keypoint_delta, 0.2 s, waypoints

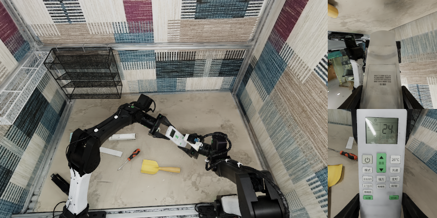R 86 764 414, -83 25 49, 43 -27 86, 58. L 21 700 426, 88 34 -34, 43 -25 87, 54. Camera 891, -1 78 63, 100 1 0

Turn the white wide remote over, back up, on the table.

R500500501487508474513492525 L499501499482513465517491535
